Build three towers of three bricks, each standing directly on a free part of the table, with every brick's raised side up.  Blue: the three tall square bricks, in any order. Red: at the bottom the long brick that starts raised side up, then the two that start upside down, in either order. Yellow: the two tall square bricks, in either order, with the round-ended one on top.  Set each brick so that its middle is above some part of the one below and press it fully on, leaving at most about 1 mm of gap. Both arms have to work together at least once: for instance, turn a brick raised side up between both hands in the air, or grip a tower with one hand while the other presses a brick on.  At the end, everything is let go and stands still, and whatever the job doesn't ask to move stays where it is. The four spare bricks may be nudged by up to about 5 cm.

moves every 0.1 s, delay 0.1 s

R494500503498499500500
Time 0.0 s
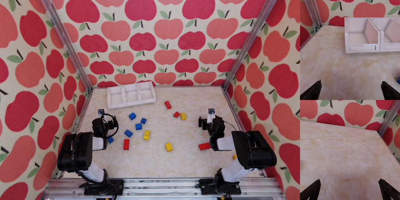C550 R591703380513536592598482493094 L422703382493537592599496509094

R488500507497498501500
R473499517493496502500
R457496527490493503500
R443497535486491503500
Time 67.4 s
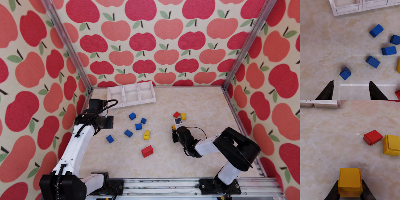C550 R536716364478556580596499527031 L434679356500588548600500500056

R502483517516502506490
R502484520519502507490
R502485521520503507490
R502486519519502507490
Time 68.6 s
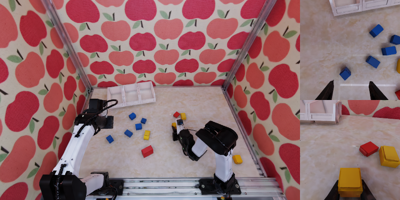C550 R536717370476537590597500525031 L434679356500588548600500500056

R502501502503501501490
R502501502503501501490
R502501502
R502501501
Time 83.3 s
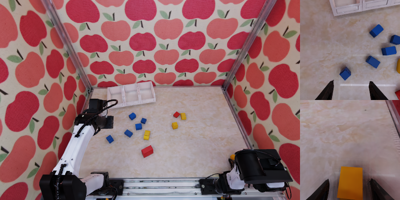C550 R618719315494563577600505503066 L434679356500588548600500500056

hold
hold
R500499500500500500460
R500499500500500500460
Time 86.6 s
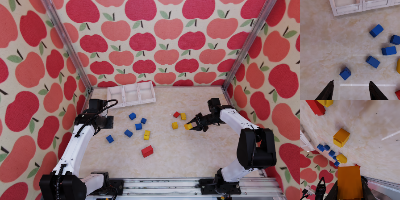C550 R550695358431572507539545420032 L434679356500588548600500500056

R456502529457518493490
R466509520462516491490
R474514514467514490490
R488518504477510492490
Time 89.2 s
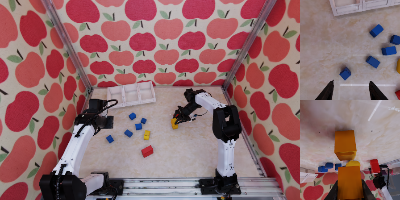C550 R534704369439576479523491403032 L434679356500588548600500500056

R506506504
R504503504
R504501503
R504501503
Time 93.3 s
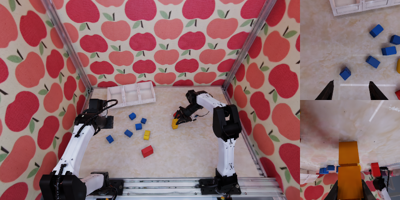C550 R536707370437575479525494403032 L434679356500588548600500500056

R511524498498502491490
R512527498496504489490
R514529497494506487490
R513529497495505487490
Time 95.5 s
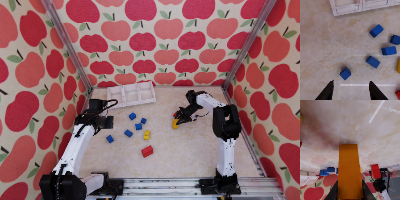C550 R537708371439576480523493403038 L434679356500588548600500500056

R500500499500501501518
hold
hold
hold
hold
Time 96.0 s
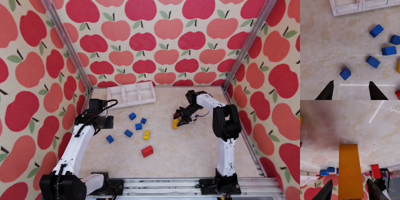C550 R537708371439576480523493403055 L434679356500588548600500500056

hold
R499497501
R499496501
R499496501
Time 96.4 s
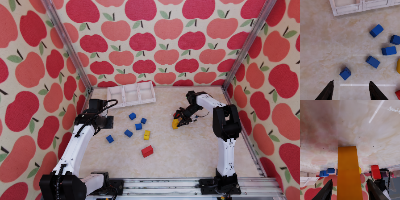C550 R537709370438576480523493403055 L434679356500588548600500500056

R499497500
R499497500
R499497500
R499497500
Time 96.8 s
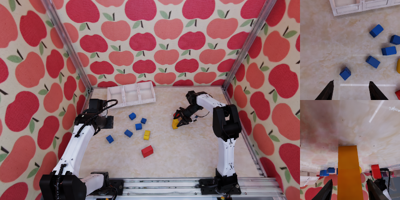C550 R537709370438576480522493403055 L434679356500588548600500500056

R500497500
R500498500
R500498500
R500498500
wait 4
R500494500
R500488500
R493473497501498499500
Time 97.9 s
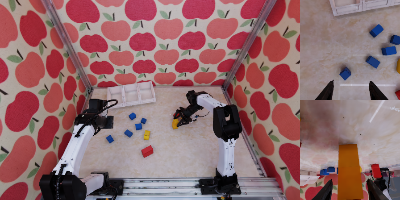C550 R537708370438576480522493403055 L434679356500588548600500500056

R486460495502497498500
R473459490509487492500
R462466482514478487500
R455479475516472482500
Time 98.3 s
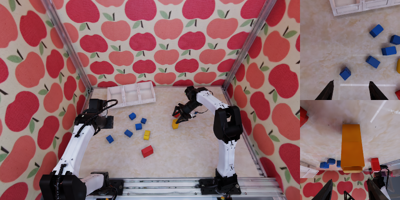C550 R529696369442579481531501405055 L434679356500588548600500500056

R457489474518470479500
R461495478520470478506
R463498482521470477506
R464503485521470477506
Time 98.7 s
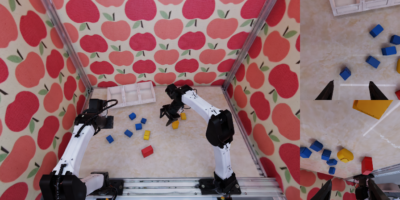C550 R513689361458589482558511419059 L434679356500588548600500500056

R464510487521470475500
R464520487520470474505
R465524488521469473500
R471533491521471474500
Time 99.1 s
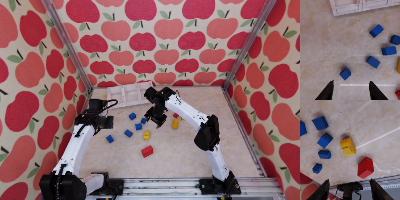C550 R494687353480598495585515449067 L434679356500588548600500500056

R478539495520472475500
R491544503518477478500
R497543511516481482500
R501536515513488487500
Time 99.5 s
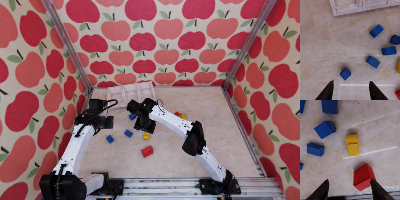C550 R487696347497600506597504475067 L434679356500588548600500500056

R500529516510493492500
R498519515508496495500
R499514513506498496500
R499511511505498497500
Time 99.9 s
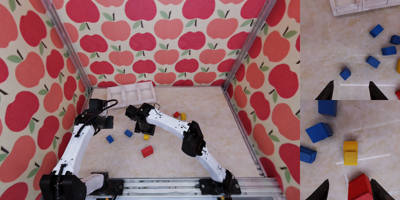C550 R488700349501599511598501479067 L434679356500588548600500500056

R499511510505498497500
R499511509504498496500
R500510508504499496500
R500509507503499497500
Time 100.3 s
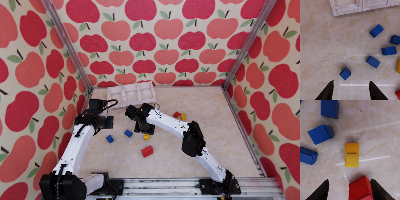C550 R488701350501599513598501480067 L434679356500588548600500500056

R500509505502499497500
R499506503
R499504501
hold
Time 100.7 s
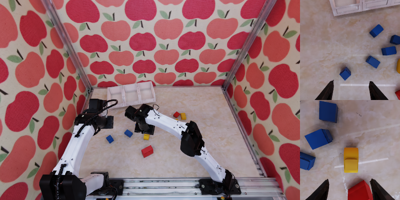C550 R488704352505599515598498481067 L434679356500588548600500500056

R499498499
R499497499
R499498499
R500498499
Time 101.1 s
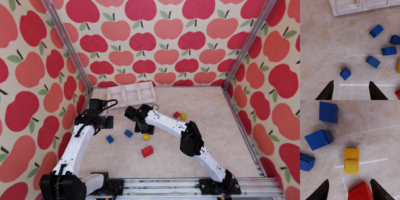C550 R488703352504599515598499481067 L434679356500588548600500500056

hold
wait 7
R502507500
R504513501
R504522502
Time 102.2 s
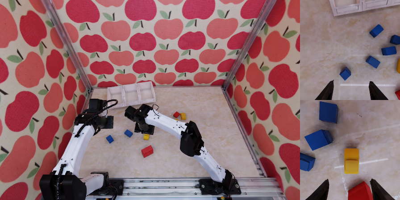C550 R489706352506599514598496481067 L434679356500588548600500500056

R501522506501501503500
R496517508503501505500
R493511509504501507500
R492506510504501507500
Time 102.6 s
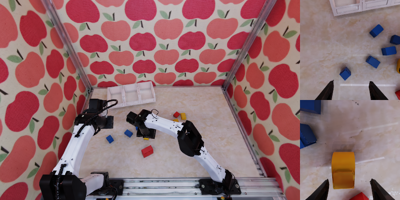C550 R491717350509599512598493482067 L434679356500588548600500500056

R493503510503501506500
R494498509503501506500
R496498508502501505500
R499498506502501504500
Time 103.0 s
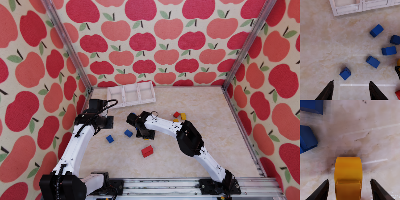C550 R489719351507599514598496482067 L434679356500588548600500500056

R499495506502501504500
R499494505501501503500
R498491506501501503500
R498490506502501504500
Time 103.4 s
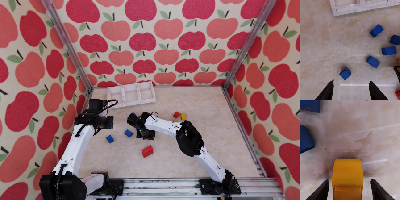C550 R490720351507599514598496482067 L434679356500588548600500500056

R498490505502501504500
R497491504501501503500
R498493501
R499497500
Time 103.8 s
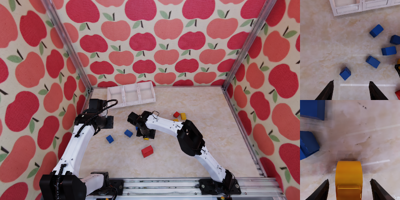C550 R489718353504599515598499481067 L434679356500588548600500500056

hold
hold
R500499500500500500460
R500499500500500500460
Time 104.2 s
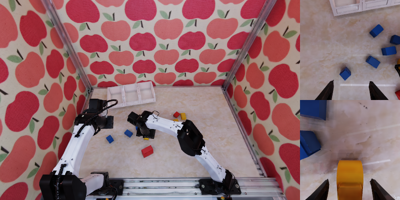C550 R489718353504599515598499481058 L434679356500588548600500500056

R501500499500500500470
R501500499500500500488
R501500500500500500489
R501500499500500500489
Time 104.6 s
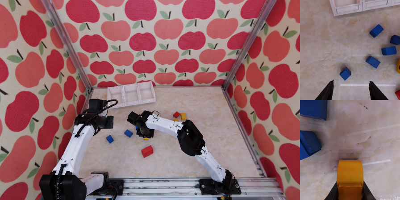C550 R489718353504599515598499481031 L434679356500588548600500500056

hold
hold
hold
R501502499
R501503500
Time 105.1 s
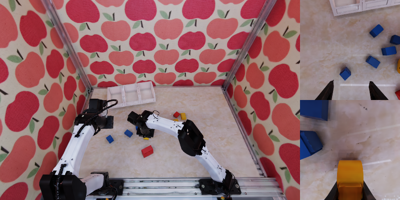C550 R489718353503599515598499481031 L434679356500588548600500500056

R500502500
R500502500
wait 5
R500495500
R500489500
R506474503500499500490
R512458505500498500490
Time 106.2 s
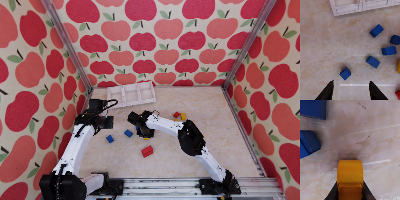C550 R489717353504599514598499481031 L434679356500588548600500500056

R531450512500492500490
R548447516500487500490
R562454519500483500490
R567465519499480499490
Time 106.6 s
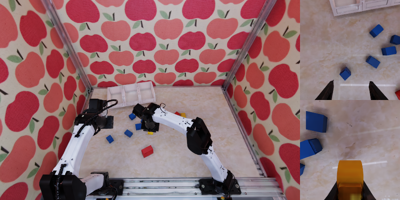C550 R502701358501599516599501487031 L434679356500588548600500500056

R564475518499477498490
R559480519499475499490
R554483518499475499490
R552485517499476500490
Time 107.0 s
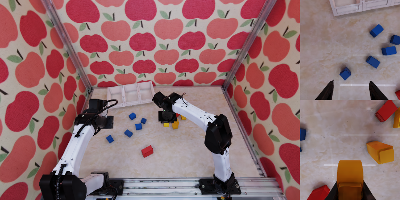C550 R525693365500599514600500504031 L434679356500588548600500500056

R542492513499479500490
R534500509499481500490
R517507505500485500490
R505510502500489501490
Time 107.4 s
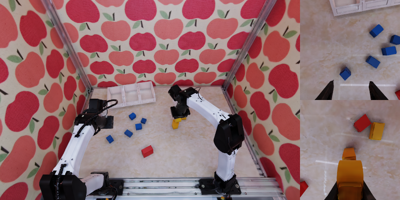C550 R540692370499599512598499517031 L434679356500588548600500500056

R495506502501493502490
R494501503502495502490
R494498503502497502490
R495498502501498502490
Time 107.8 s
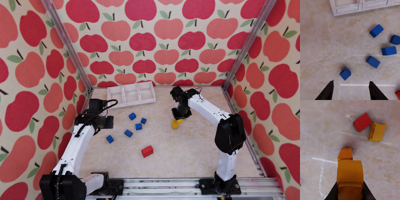C550 R540694370498599512597499522031 L434679356500588548600500500056

R496498501
R496498501
R496498501
R497498501
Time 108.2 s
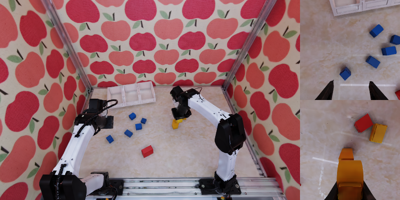C550 R539694370497599512597500523031 L434679356500588548600500500056

R498498501
R498498501
R499498501
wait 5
R497501500
R496504500501499501490
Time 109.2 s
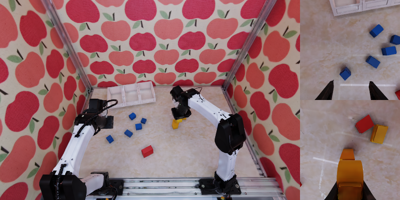C550 R539694370497599513597500523031 L434679356500588548600500500056

R495507500502499501490
R496510499502499502490
R498511497
R499510497
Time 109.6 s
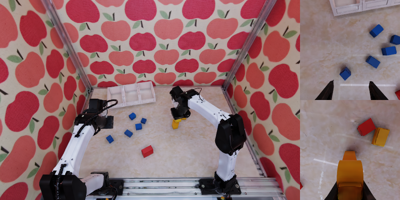C550 R538695371495599515597501524031 L434679356500588548600500500056

R499508498
R500507497
R501507496
R501507495
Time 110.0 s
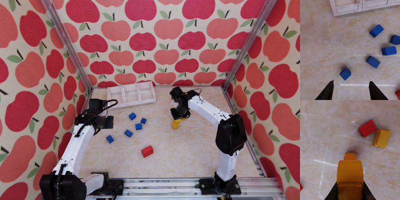C550 R537695371494598516597502524031 L434679356500588548600500500056

R501507495
R501506496
R500503497
hold
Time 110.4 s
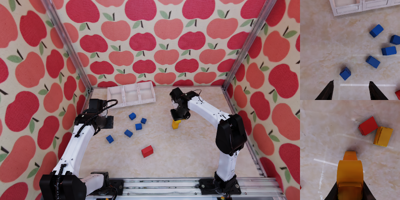C550 R538697370494599515597502525031 L434679356500588548600500500056

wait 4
R500502500
R500504500500501499490
R500505500
R500506500
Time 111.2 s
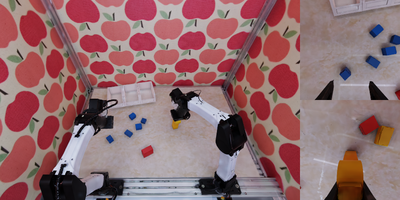C550 R537697370494599515597502525031 L434679356500588548600500500056

R500507501
R500507501
R501509501499504499490
R501511501499507500490
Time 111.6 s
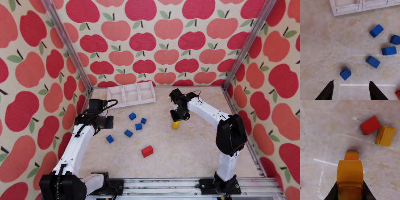C550 R537698370494599516597502525031 L434679356500588548600500500056

R502512499497501498490
R503513496496493496490
R503512495495498496490
R504513493493506497490
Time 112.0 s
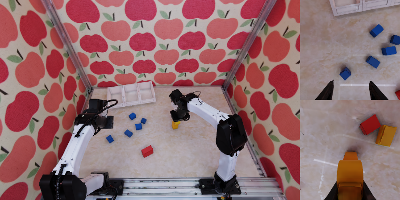C550 R537699370494599515597502525031 L434679356500588548600500500056

R504513493494503496490
R504513495494497496490
R503513496495497496490
R503513496495500497490
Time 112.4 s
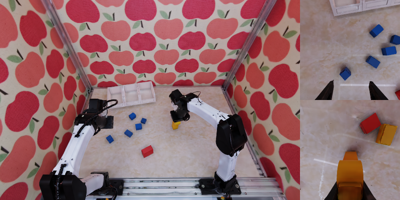C550 R537699369494599515597502524031 L434679356500588548600500500056

R504513497495501497490
R503513497495501497490
R504512497495501496490
R504513497495501496490
R504513497495501496490
R503512497495501497490
R503512496495501497490
